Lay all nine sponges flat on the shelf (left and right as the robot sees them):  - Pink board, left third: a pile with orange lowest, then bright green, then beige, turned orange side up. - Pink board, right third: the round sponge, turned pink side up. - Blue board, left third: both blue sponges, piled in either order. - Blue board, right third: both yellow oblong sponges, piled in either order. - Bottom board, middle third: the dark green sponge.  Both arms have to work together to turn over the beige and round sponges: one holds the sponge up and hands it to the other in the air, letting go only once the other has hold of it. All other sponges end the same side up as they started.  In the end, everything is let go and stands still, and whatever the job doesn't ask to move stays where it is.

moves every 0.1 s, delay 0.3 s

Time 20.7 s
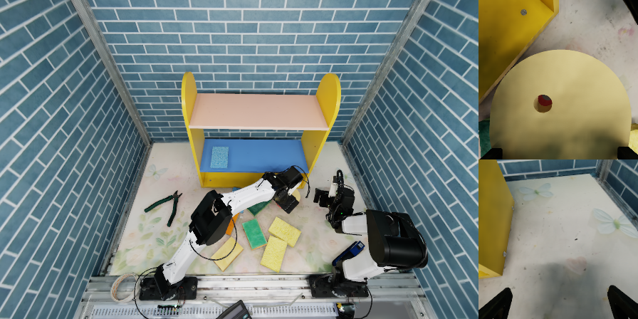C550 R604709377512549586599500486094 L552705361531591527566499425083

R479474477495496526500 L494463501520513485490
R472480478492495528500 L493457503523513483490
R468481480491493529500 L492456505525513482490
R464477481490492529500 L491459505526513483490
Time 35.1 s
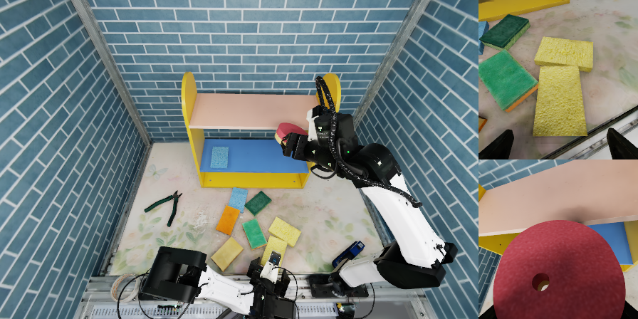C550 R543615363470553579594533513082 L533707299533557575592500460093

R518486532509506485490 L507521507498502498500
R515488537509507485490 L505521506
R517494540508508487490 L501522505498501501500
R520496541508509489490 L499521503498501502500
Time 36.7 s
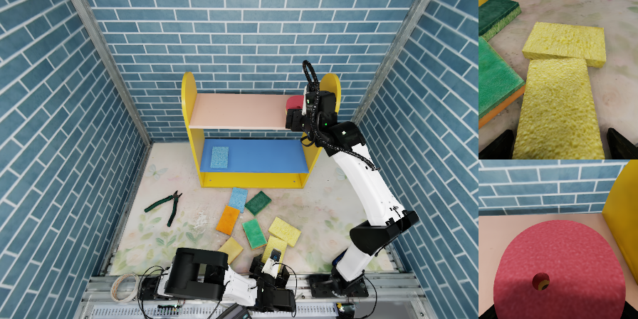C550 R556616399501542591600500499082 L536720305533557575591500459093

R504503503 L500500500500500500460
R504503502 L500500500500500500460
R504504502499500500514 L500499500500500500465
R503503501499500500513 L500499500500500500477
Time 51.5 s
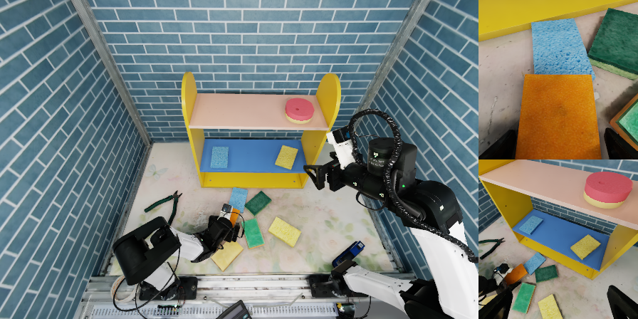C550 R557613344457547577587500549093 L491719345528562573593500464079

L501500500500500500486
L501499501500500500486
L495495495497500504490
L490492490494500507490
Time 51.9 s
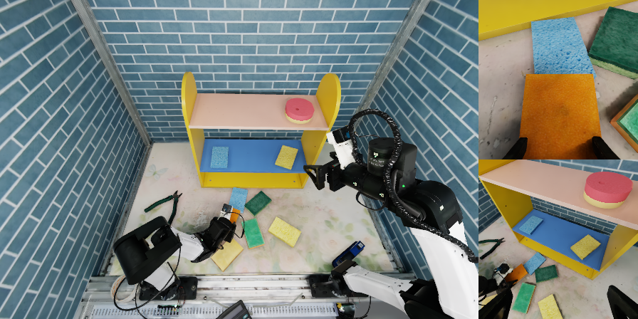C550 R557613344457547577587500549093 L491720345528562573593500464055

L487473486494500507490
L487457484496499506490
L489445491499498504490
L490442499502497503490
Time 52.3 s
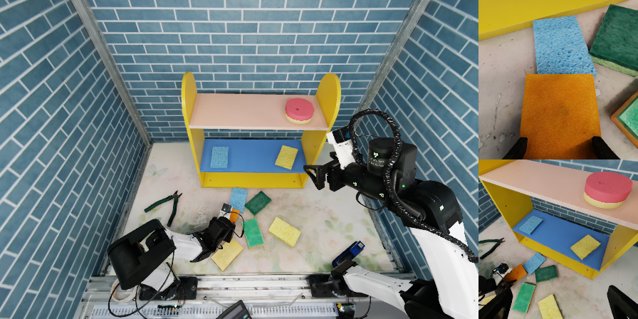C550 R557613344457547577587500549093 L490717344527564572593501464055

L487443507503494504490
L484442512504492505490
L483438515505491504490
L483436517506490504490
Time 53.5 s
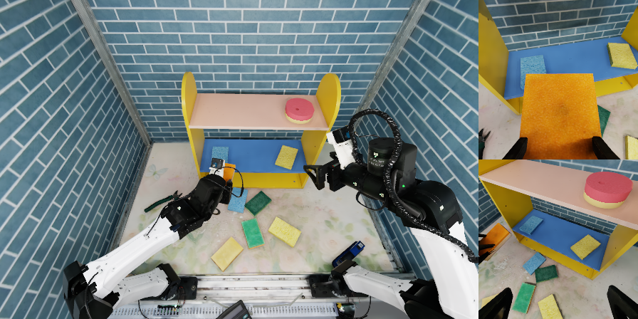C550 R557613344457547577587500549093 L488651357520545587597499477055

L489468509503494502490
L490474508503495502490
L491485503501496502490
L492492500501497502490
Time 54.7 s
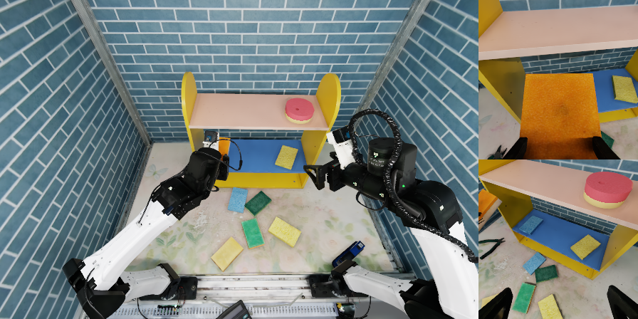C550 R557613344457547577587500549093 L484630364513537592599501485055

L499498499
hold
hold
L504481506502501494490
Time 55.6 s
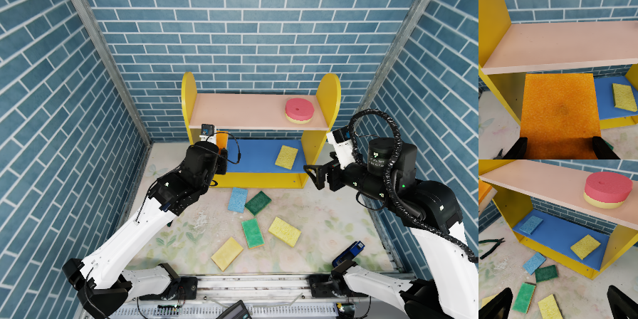C550 R557613344457547577587500549093 L483621367513533593599497487055

L506502538495506508490
L501498537497500504490
L497492537499494500490
L497494529500493498490
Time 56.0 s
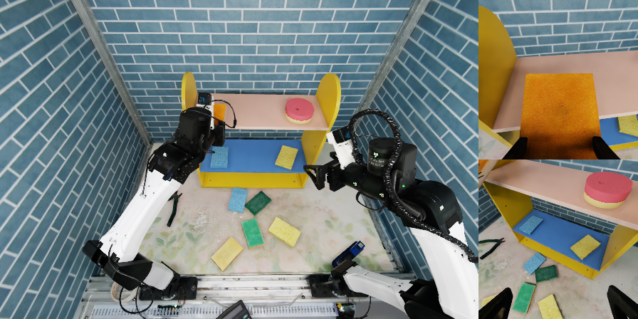C550 R557613344457547577587500549093 L482609383513531594599500486055

L497502528499493498490
L496509526497494498490
L497510527497494498490
L499511520497496498490
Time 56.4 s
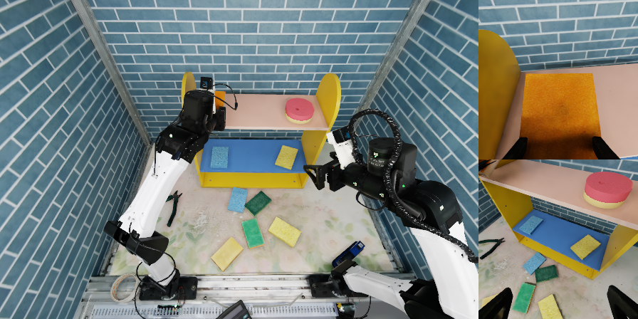C550 R557613344457547577587500549093 L481605394508531595600502491055

L501514515497498499490
L501514512497499499490
L501513513
L502513514
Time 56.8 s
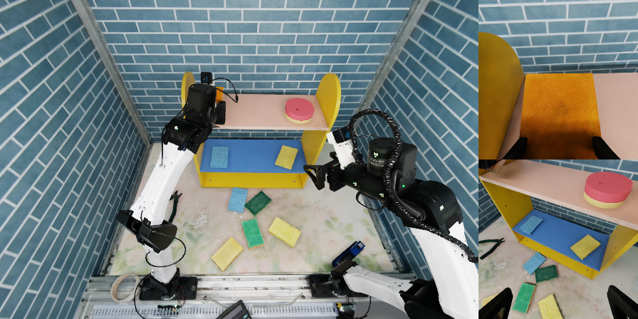C550 R557613344457547577587500549093 L479606400503532595600502497055

L504512513
L504512512
L505512512
L505513513499500498490
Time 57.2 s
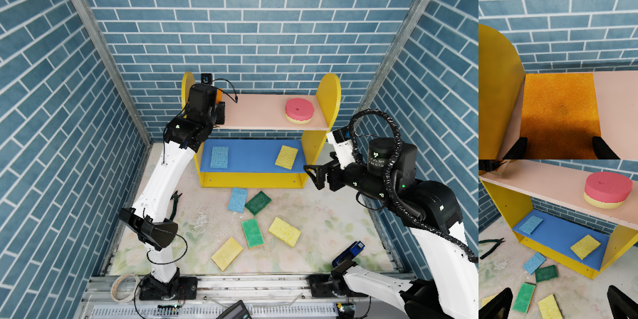C550 R557613344457547577587500549093 L478608402501533594600502498055

L505513512
L506511511
L505509510
L505507509
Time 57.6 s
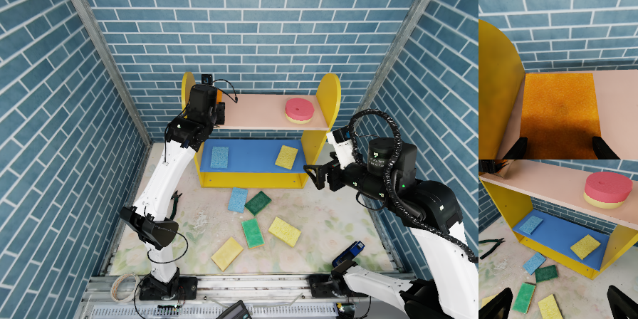C550 R557613344457547577587500549093 L478610403501534594600503498055

L505507509
L505507509500501498539
L504506508500501498539
L503504505500501498527
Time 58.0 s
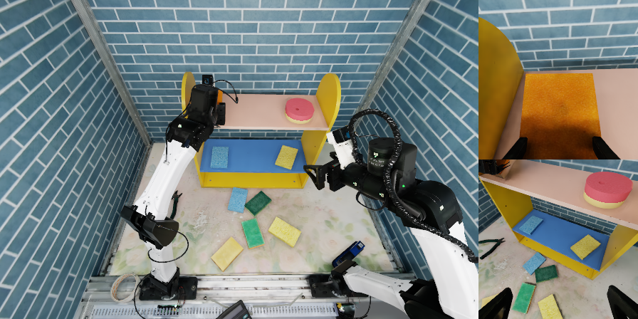C550 R557613344457547577587500549093 L478610404501535594600503498055

L503503502
L503503501
L502503500
L501502500
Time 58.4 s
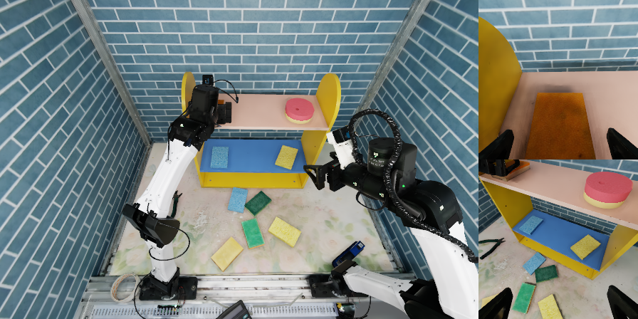C550 R557613344457547577587500549093 L479611406501534594600501499093

hold
hold
hold
L499490491501498499500
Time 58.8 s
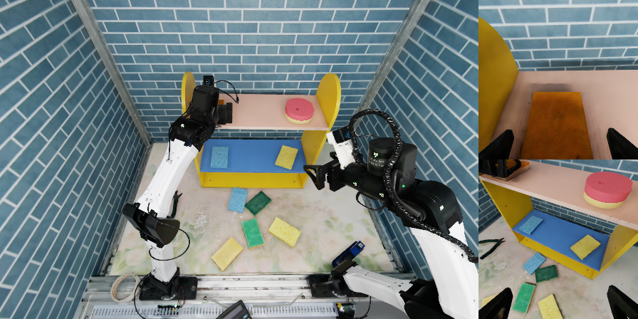C550 R557613344457547577587500549093 L479612406502535594600500498093

L497481483502496498500
L500470466508490496500
L502460451513484495500
L508465443513485497495
L505466444513486498495
L499474450511486499500
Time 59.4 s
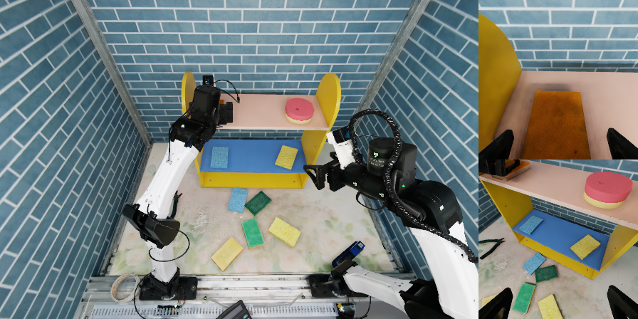C550 R557613344457547577587500549093 L481611403499533594600499502093

L493483466507488500500
L496495469503489499500
L500505468501491498500
L504513461499492497500
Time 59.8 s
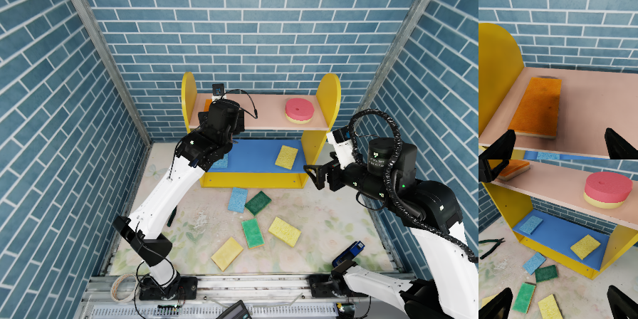C550 R557613344457547577587500549093 L488605387493525597600498508089

L501508465499494498500
L495511467497492498500
L492517468495491499500
L493527464493491500500
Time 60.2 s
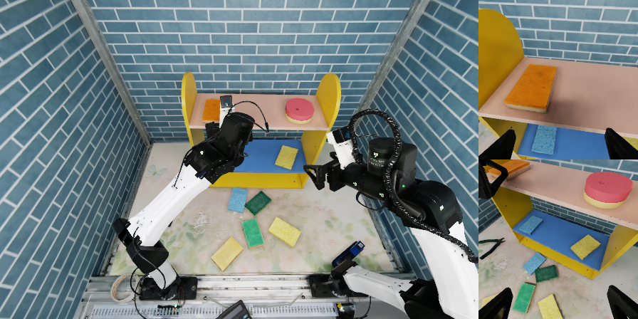C550 R557613344457547577587500549093 L494609379490525596599496511089

L494524468493492501500
L493526469494492502500
L491527470494491502500
L495533468493491503500
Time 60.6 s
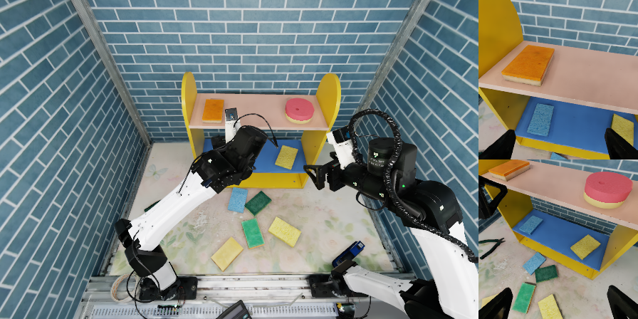C550 R557613344457547577587500549093 L498615371488530595599493515089

L493525475495492504500
L494529477495492505500
L497533477495492506500
L500537474495493506500
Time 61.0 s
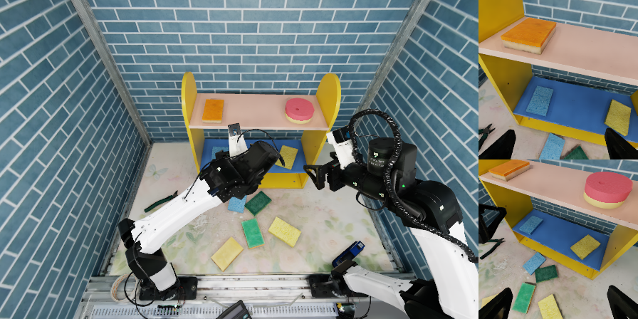C550 R557613344457547577587500549093 L500623363486537592598489519089

L502540474495494507500
L500540475496494508500
L499537476497494508500
L499536476498495508500
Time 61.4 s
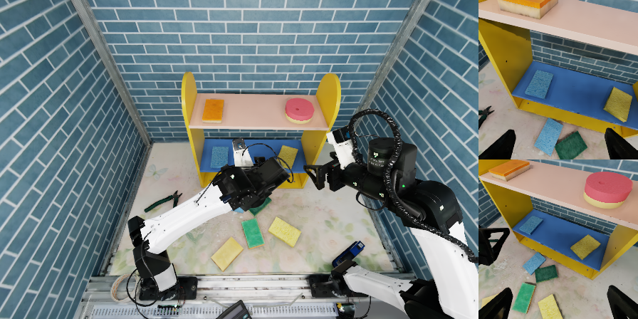C550 R557613344457547577587500549093 L504633357484543589597488523089

L499536476498496508500
L499536476498497508500
L496524483499497508500
L496525482499498509500
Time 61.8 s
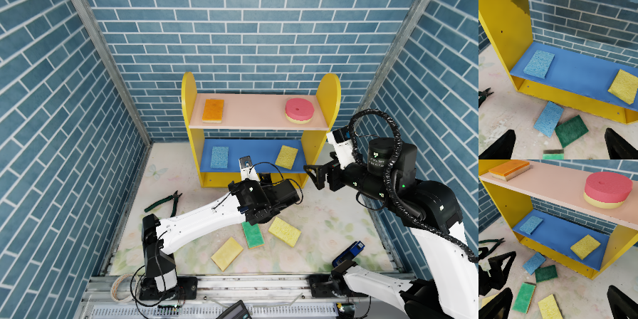C550 R557613344457547577587500549093 L509646349482548586596489526089

L496528480498498509500
L497535475497500510500
L496527481497500510500
L496528481497500509500
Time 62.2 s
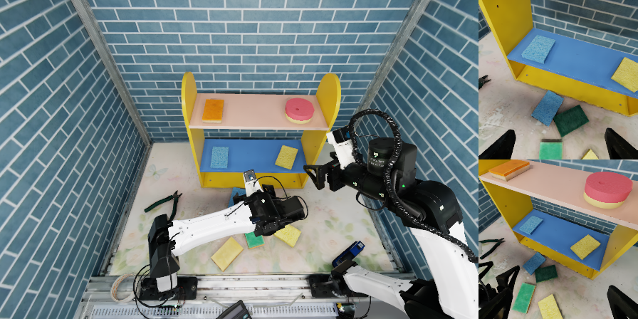C550 R557613344457547577587500549093 L512656344481550585595488528089

L497529481497500507500
L500536476496500508500
L499528481497501508500
L499528482497500507500
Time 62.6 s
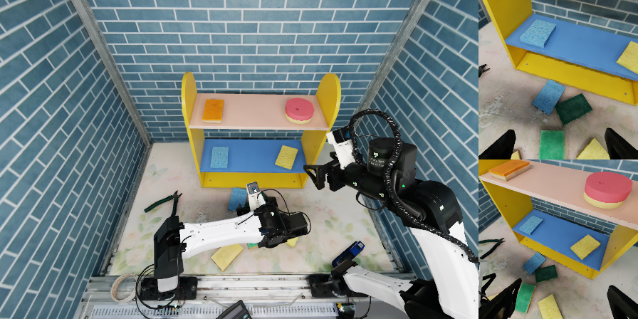C550 R557613344457547577587500549093 L514665339480552583595490529089

L497529481498500506500
L500535477497501507500
L497528482498501508500
L497528482498501508500
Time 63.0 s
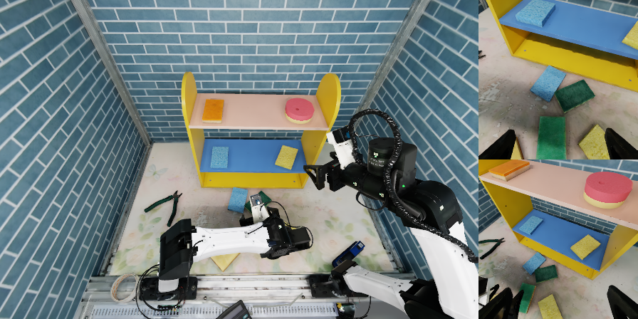C550 R557613344457547577587500549093 L517675333481555582595491529089

L496528482498500507500
L497534478498501508500
L497538478498501509500
L495535481499501509500
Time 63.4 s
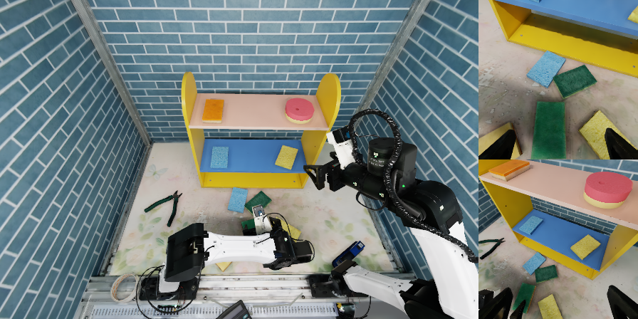C550 R557613344457547577587500549093 L520685328482557580595490528089

L494528485499500509500
L493521488500500509500
L492516490500500509500
L489512493500501509500
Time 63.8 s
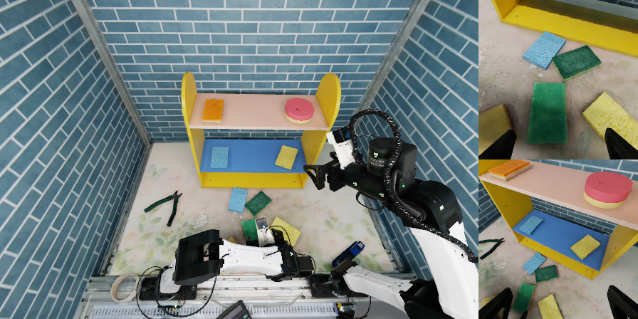C550 R557613344457547577587500549093 L523697322483559579596491527089

L488510496501501510500
L486509497501501510500
L486509497501501511500
L485509497501501512500
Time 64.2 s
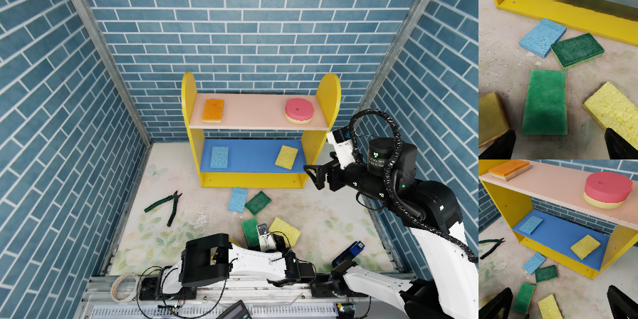C550 R557613344457547577587500549093 L524703320483560578595490528089

L485509498501501512500
L485508498501501512500
L484504498501501512500
L485501498501501511500
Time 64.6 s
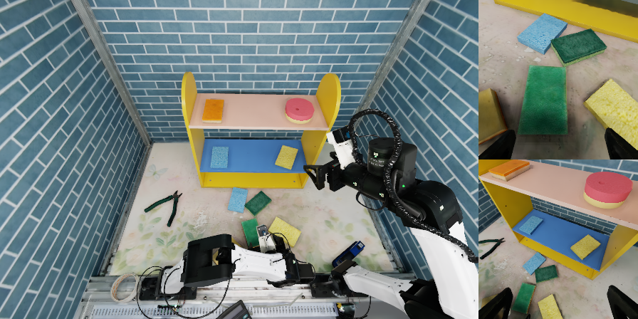C550 R557613344457547577587500549093 L525706320483560578595490529089

L484500498501501511500
L484499497501501512500
L483499498501501512500
L484499498501501512500
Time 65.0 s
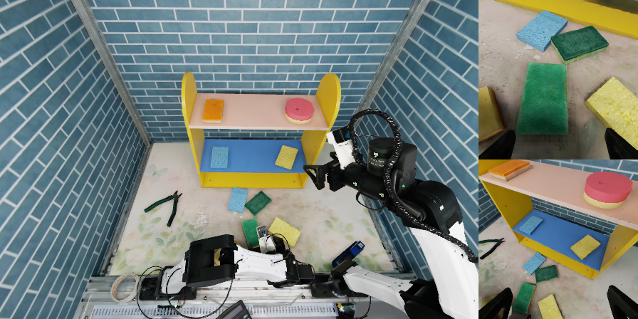C550 R557613344457547577587500549093 L525707320483560578595490529089

L485497499501501511500
L488496500501501509500
L491496500501501506500
L494497501501501504500
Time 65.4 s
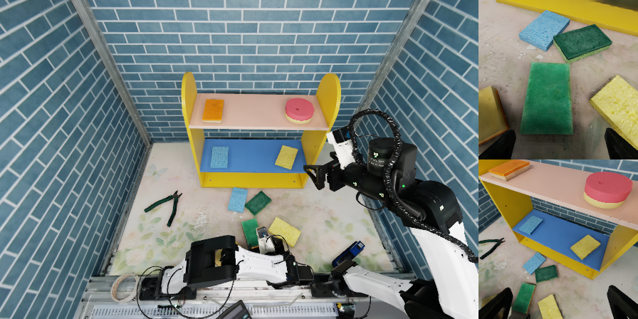C550 R557613344457547577587500549093 L523708319481560578596494529089

L497497501
L500497501
L501497501
L502497501
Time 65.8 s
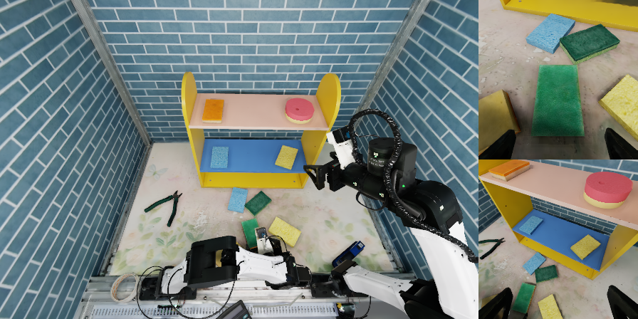C550 R557613344457547577587500549093 L521708319477559578596500528089

L502497501
L502498501
L502498501
L501498500
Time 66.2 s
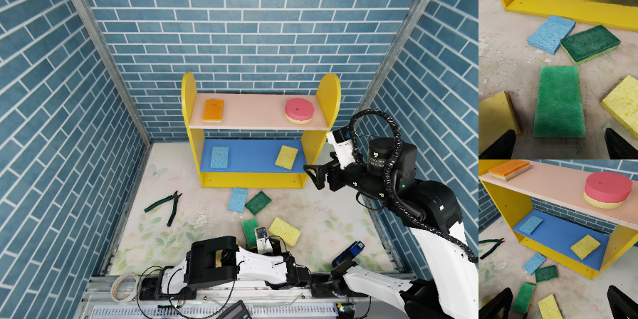C550 R557613344457547577587500549093 L520708319477558578596500528089

L501499500
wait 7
L503512506500501497500
L505526513501501496500
L505525513501501496500
L504525514501500497500
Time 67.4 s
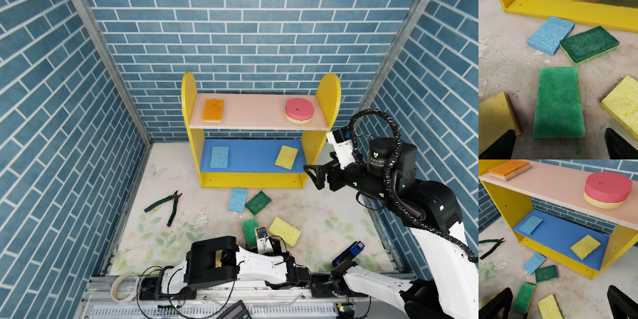C550 R557613344457547577587500549093 L520708319477558579596500528089

L501528514
L496529512500499502500
L494528510500499504500
L497520507500499503500
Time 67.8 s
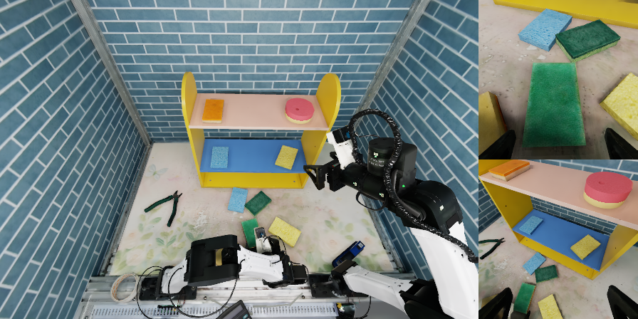C550 R557613344457547577587500549093 L521713321481558579597496526089

L498513505
L499510504
L498509504
L497509503
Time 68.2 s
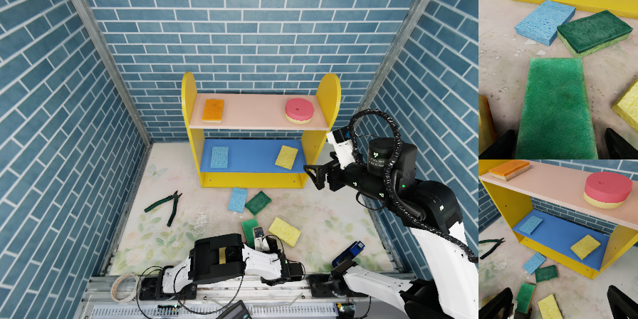C550 R557613344457547577587500549093 L520719323480558579596498526089

L497509503
L497507503
L498504502
L500501501500500500460
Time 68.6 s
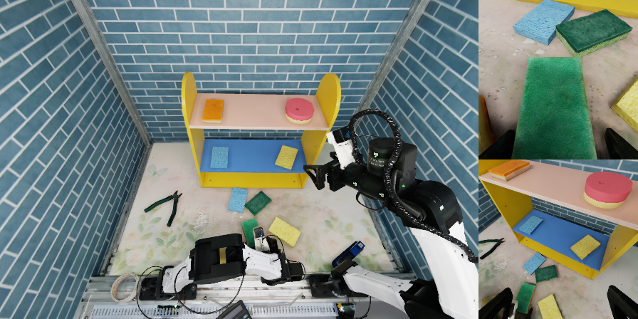C550 R557613344457547577587500549093 L520719324480558579596498526089

L500500500500500500460
L500500500500500500470
L500500500500500500484
L500500500500500500484
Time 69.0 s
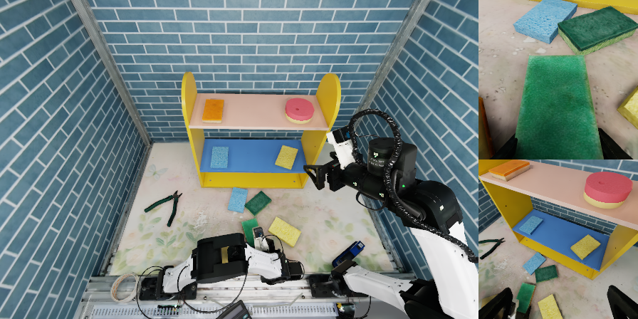C550 R557613344457547577587500549093 L519721324478557579596499527064

L499500500500500500484
L497489499500500502490
L493477498499500504490
L498459493500500502490
L506442488500500498490
L505426496498505497490
